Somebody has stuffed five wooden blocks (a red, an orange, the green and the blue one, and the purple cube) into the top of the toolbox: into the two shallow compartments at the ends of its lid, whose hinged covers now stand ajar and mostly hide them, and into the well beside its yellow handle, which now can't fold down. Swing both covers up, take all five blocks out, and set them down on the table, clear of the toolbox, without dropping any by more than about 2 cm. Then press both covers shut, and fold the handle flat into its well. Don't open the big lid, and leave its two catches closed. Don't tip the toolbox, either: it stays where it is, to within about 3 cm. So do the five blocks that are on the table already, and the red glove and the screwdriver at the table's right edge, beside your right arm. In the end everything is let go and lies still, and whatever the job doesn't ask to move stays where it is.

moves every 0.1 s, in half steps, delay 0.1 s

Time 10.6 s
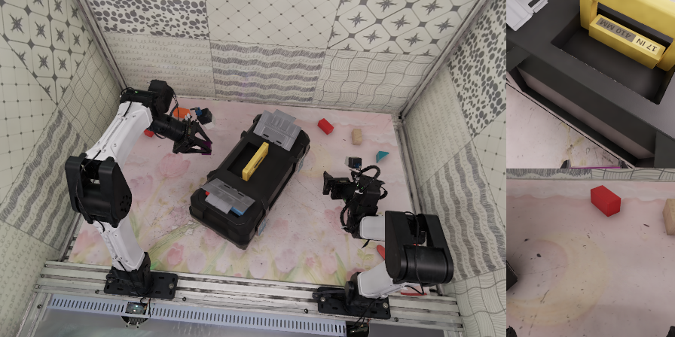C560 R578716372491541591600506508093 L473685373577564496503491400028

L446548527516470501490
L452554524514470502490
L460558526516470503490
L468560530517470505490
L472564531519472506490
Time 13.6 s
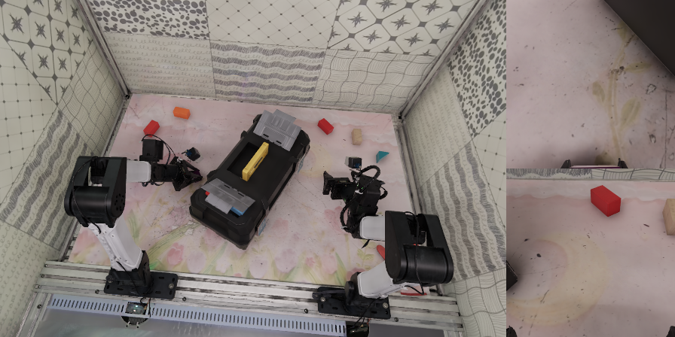C560 R578716372491541591600506508093 L460731376569564532545497411028

hold
hold
hold
L501502499500500500522
L501502499500500500522
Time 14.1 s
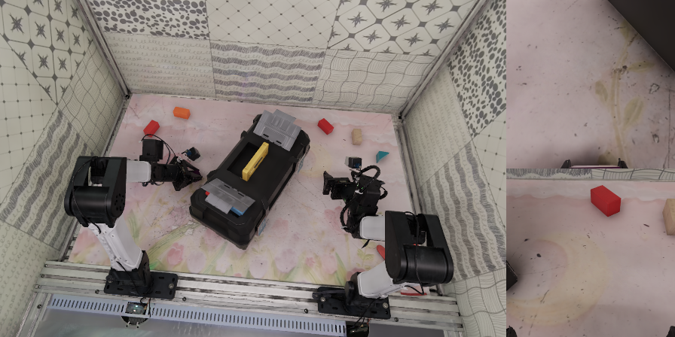C560 R578716372491541591600506508093 L460731377569565533545498411030

L501500499500500500517
hold
hold
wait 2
R501486501499494499500 L500476500
R502474504497486497500 L500452500
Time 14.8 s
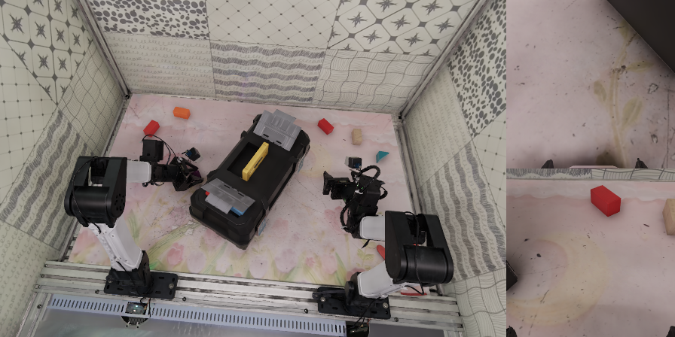C560 R578716372491541591600506508093 L460732376569565533545497411049

R500448508497474494493 L499406501501502499500
R494424513498462493493 L499360507504504498500
R484418512495452493490 L500330508508508497500
R473428506490446493494 L501328496504510496500
R466452499484448494491 L503362467497512494500
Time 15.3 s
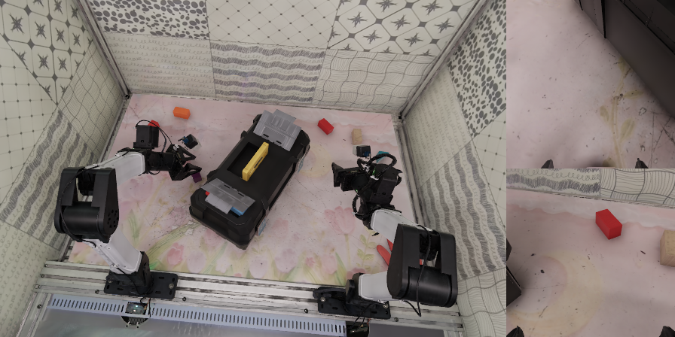C560 R582703376481541589598501520083 L460713379569564534544500410049

R461468492483452495494 L504388447493514493500
R461472489483456498500 L502404438493514493500
R468482487487466499500 L500424449495512493500
R471480493487468499493 L500424443500510492500
R469484496487466499493 L499424432501510493500
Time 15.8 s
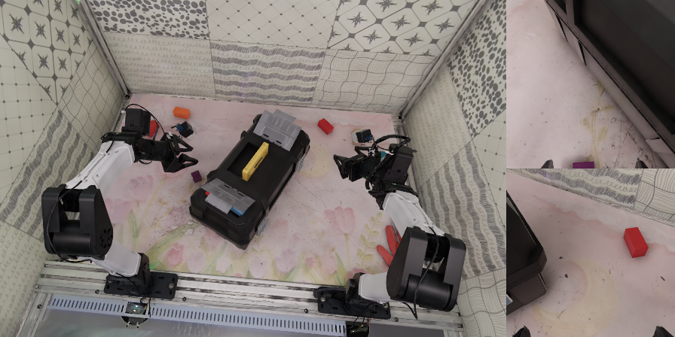C560 R578694378463547581591499542075 L461695373572563528539497408049

R469474502489464498500 L499418421504512493500
R473478500492470500500 L499428435504510493500
R470480497492470500494 L499442429504510493500
R464484498489470501494 L500452422502510491500
R462476503489466501500 L501452406504510493500
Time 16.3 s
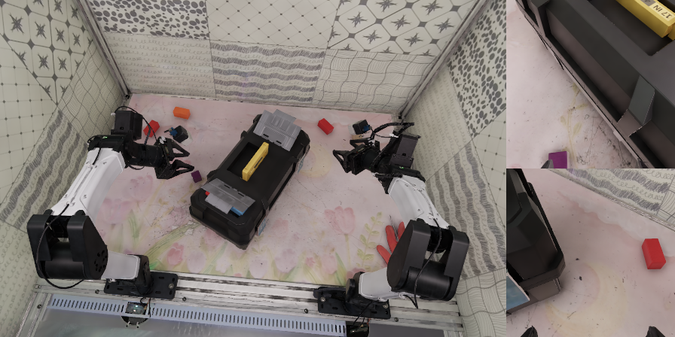C560 R575689380453551572583498556066 L461686361574562526535497406049

R467478500492472500500 L501464418502510491500
R459482498492470500494 L501474415501508493500
R450484496490466502494 L500484411498508493500
R446480503489464501500 L500486398498508493500
R453484498490470502500 L503482416501508493500
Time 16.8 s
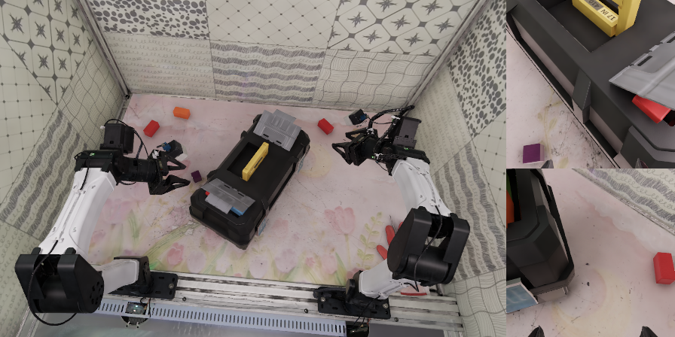C560 R572684384445555563574497567060 L460682347576561524532498405049

R454488494490472502494 L505482423500508492500
R456492490490474505494 L502488432498508493500
R459490495490474505500 L502490432498506493500
R460490494492476506500 L502488438498506493500
R464490492493480505500 L504488445498506493500
